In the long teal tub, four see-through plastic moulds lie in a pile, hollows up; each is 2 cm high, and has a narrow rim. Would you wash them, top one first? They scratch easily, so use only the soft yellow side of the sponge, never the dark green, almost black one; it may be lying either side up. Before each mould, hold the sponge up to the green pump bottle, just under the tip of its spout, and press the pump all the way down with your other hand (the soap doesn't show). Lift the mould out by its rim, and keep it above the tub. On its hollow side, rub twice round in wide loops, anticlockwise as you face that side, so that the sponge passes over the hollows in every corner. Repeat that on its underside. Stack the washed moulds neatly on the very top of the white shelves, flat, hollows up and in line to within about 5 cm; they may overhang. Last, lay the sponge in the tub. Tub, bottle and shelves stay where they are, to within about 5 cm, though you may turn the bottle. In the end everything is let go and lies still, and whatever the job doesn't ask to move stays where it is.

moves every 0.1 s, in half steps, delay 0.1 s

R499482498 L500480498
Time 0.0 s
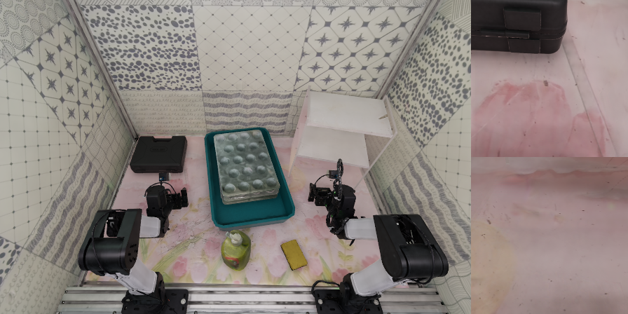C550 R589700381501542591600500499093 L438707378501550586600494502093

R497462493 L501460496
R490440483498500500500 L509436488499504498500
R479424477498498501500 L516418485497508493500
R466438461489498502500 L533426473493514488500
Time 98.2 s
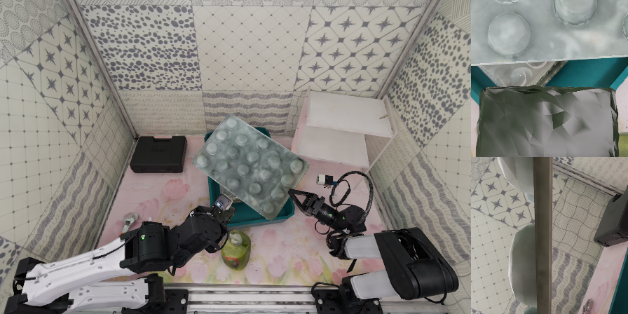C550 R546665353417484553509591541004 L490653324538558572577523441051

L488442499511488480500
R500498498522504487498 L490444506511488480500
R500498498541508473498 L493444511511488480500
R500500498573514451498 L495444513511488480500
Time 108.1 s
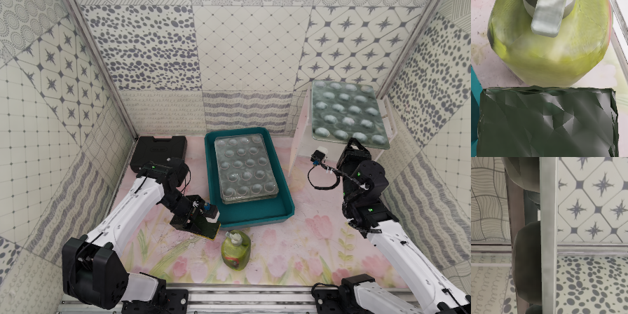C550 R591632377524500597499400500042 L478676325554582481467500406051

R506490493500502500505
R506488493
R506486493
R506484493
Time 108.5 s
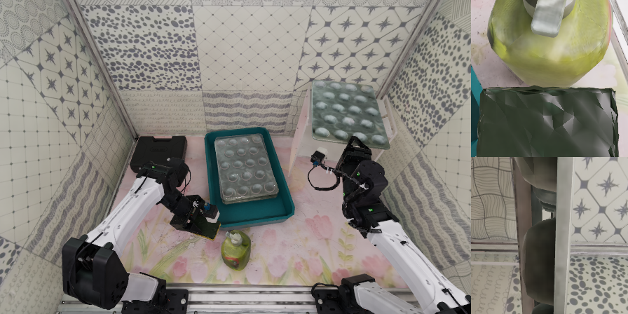C550 R591633377524501597499400501054 L478676325554582481467500406051

R506484493
R506484493
R505486495
R503490497
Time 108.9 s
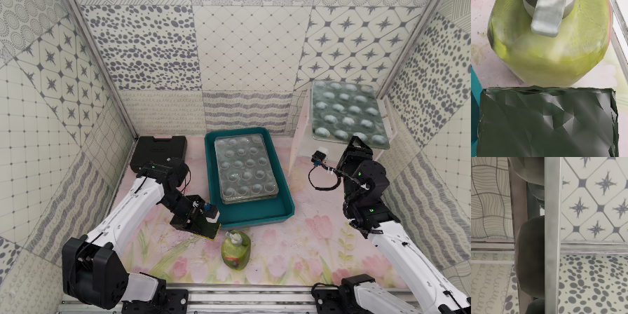C550 R592632376524500597499400501054 L478676325554582481467500406051

hold
hold
hold
hold
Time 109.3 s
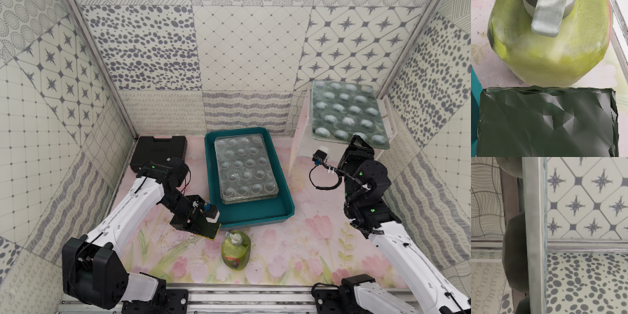C550 R592631376525500597499400500054 L478676325554582481467499405051

R500506500
R498510500
R497514493
R496518489
R494522482
R491526477
R486526472
R484526465
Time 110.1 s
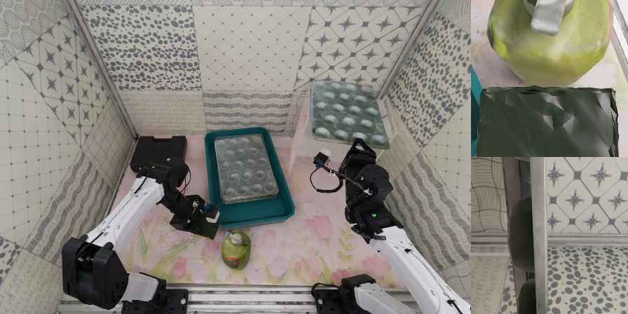C550 R592631372526499597499400499054 L477676325554582481467499405051

R482528453
R482532444
R464540442491492496500
R449546445487486495500
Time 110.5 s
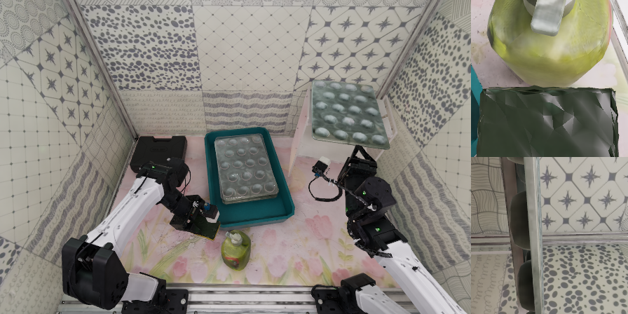C550 R589630364524496597501400495054 L477676325554582481467500405051

R448550459485486492500
R442558468482480490500
R434562474482476490500
R435562479482476490500
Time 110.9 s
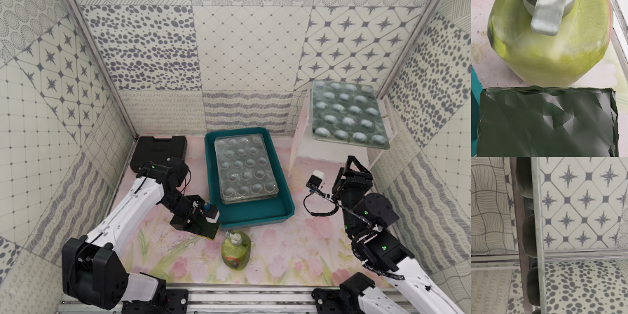C550 R580632355513497599502400496054 L477676325554582481467500405051

R427564477482472488500
R426562474482470490500
R433556478486472490500
R432556476486470490460
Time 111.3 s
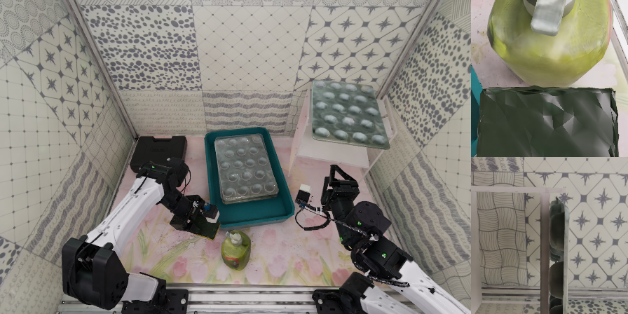C550 R569637351496502600499400502054 L477676325554582481467500405051

R429558471486468490460
R431554471486468490470
R429556469486468490490
R424558466486466490500
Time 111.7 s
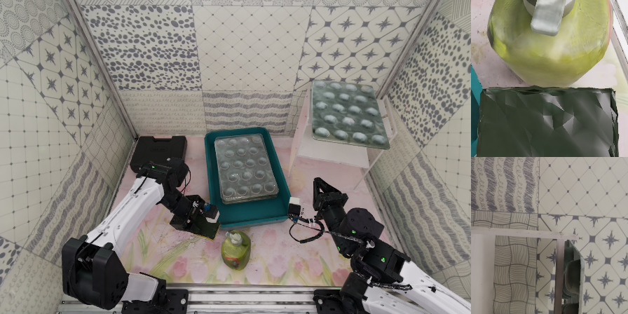C550 R560640346482506598496400506006 L477676325554582481467500405051

R426556466488466491500
R425558462486466490500
R421560459486466490500
R419560458486466490500
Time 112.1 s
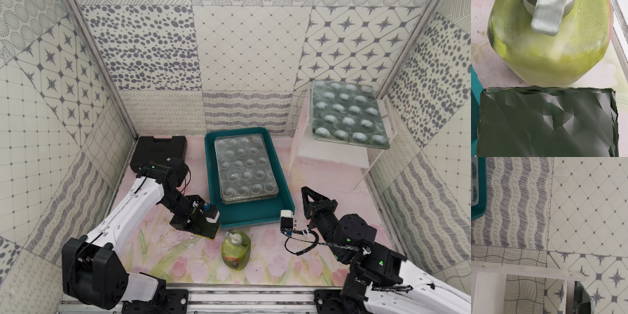C550 R550644341466510594493401508003 L477676325554582481467500405051

R420562456486466489500
R421562453486464489500
R424560449486464490500
R423558445486464490500
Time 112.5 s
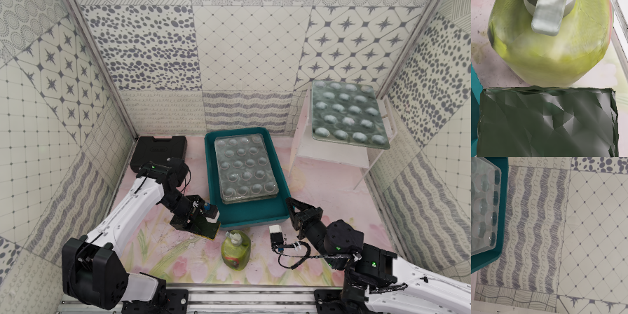C550 R538649334451516586489401512003 L477676326554582481467500405051

R421558442486464490500
R422558440488464491500
R427552442488466491500
R437542446489470495500
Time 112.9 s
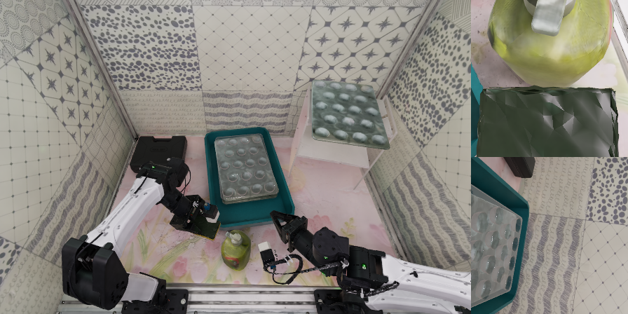C550 R527655326439523575482403515003 L477676326554582481467500405051

R444534452490474498500
R452526458492476500500
R459518464493480503500
R467512467495482503500
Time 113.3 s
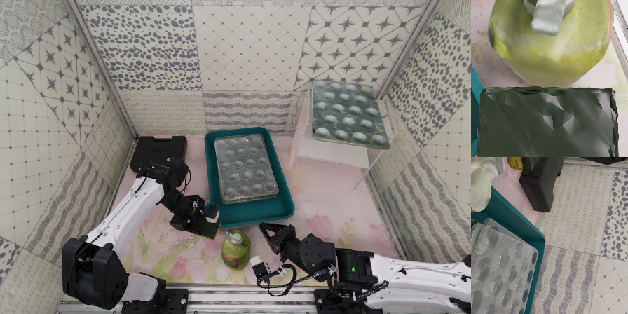C550 R520660320432529567476405517003 L477676326554582481467500405051

R468512470495484503500
R472512473496486501500
R473512475496486501500
R475510476496486501500
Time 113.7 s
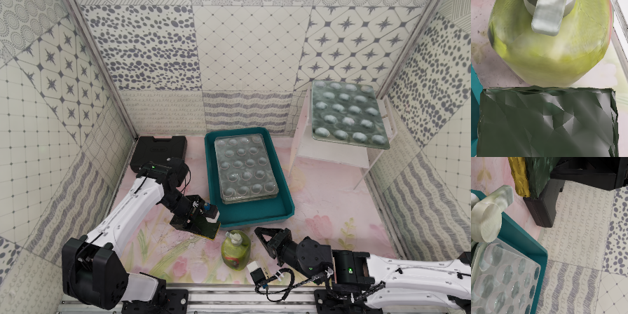C550 R517662317429531563475405518003 L477676326554582481467500405051

R475508476497486503500
R477506476497488503500
R480504481497490503500
R485506484498492501500
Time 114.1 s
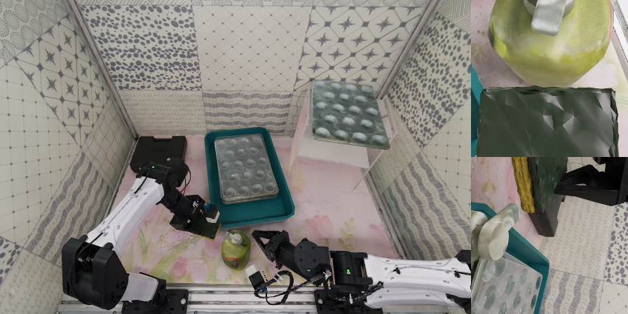C550 R515662315427531560474405518003 L477676326554582481467500405051

R487504487498492501500
R486504489500492502500
R486504489500492502500
R490504489500494502500
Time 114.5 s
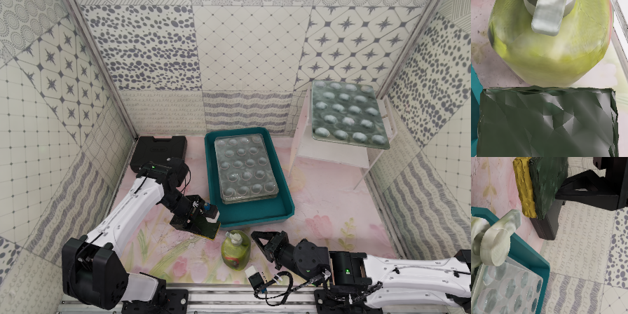C550 R514663314426531559474405518003 L477676326554582481467500405051

R494504492
R497506495
R500508500
R502508500
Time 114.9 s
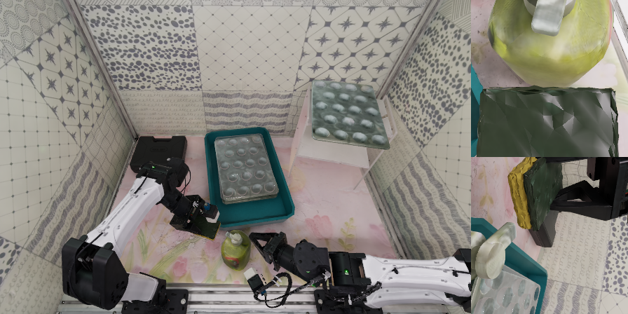C550 R513662313424530557475405517003 L477676326554582481467500405051

R502508500
R502508500
R502506500
R502504500
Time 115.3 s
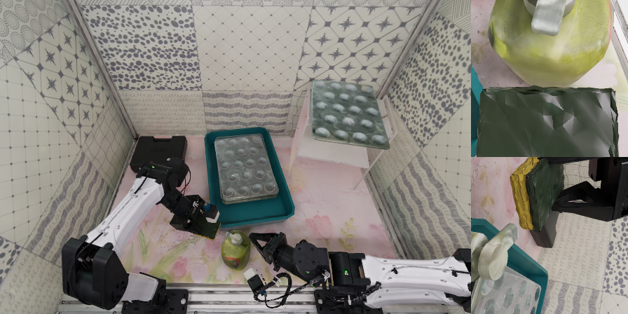C550 R513663313424530557475405517003 L477676326554582481467500405051

hold
hold
R491502504 L504510499
R480502508 L511520498
R466502513 L517532498
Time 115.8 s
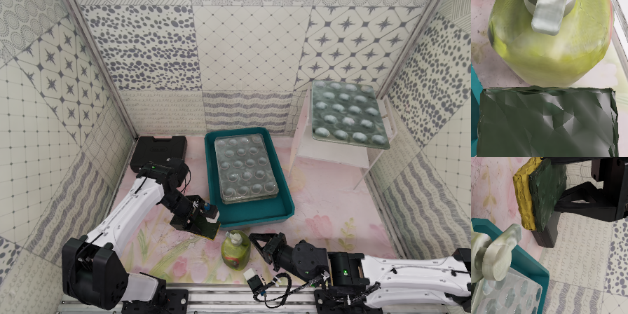C550 R512664313424532557474405518003 L478677325554582481467499405051

R457492519 L525536498
R452482520500500508500 L531528499
R450474521502500511500 L537520500
R453474518503500513500 L539508501504496499500
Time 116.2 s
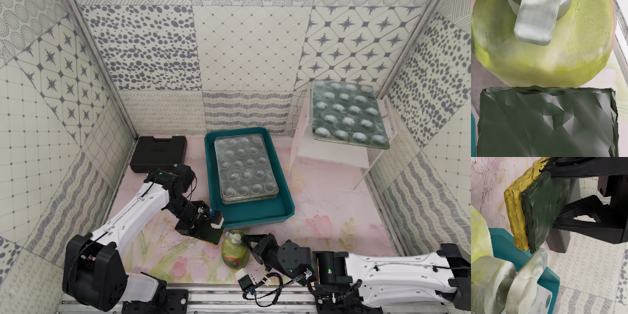C550 R507669315426536556469407518003 L481682323553582479466498406051

R457478517503500513500 L537502499
R470488515503500513500 L524500502
R478494513503500513500 L514500503
R485506511502500511500 L505502505
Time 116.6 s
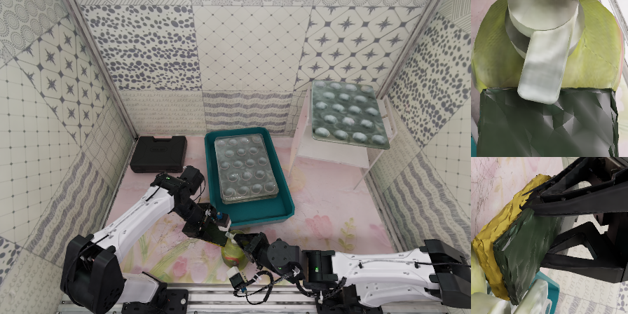C550 R502671316425535556470406518003 L486682322554582480467499406051

R491528510503500507500 L503502505
R494538509 L501502502
R496536509
R500542508
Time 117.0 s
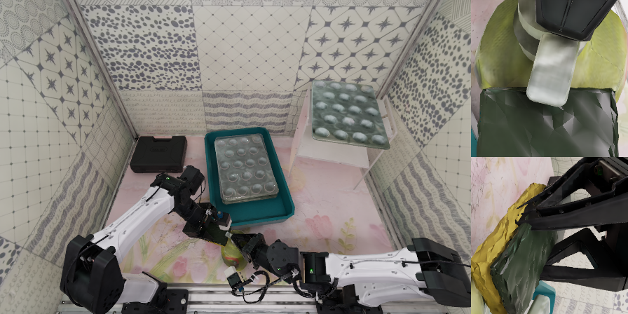C550 R500673317423529557476404517002 L486682323554582481468499405051

R504550507498502491500
R505554505496500489500
R507560504497500485500
R509562504495500485500
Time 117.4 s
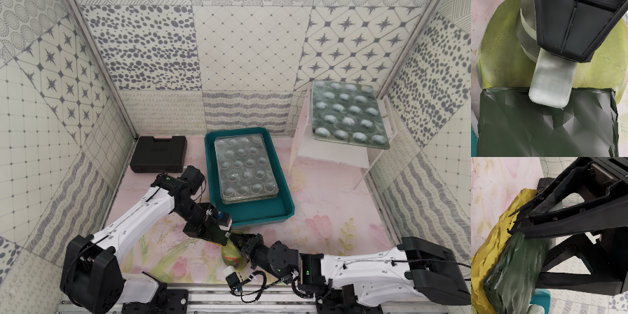C550 R498674317422525557481403516002 L486683323554582482468500405051

R509564504496500483500
R509560504496500483500
R512560503496500483500 L498500500
R512560503494500480500 L496498501
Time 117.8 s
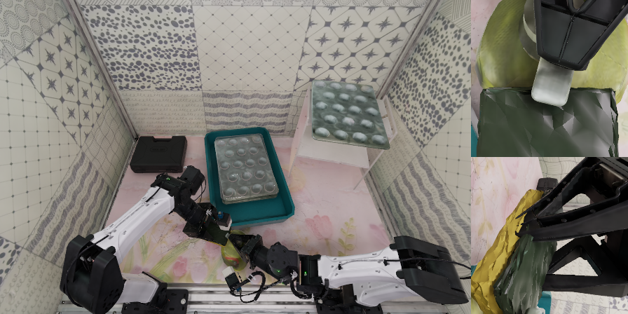C550 R498676318421523557483403515002 L486683323553583482468500405051

R512558503494500480500 L496500501
R512558503495500478500
R514558501495500478500
R514560501495500478500
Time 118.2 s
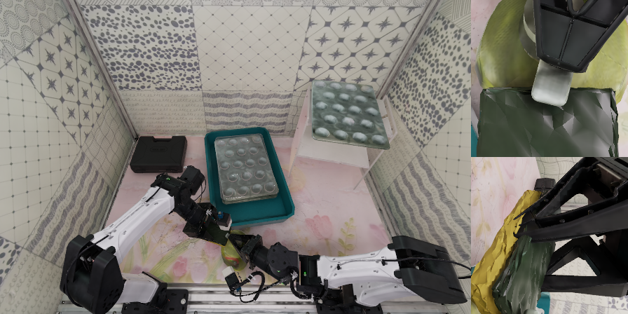C550 R498676318421522558484403515002 L486683323553583482468500405051

R514560501495500478500
R514558501495500478500
R514558501495500476500
R514558501495500476500
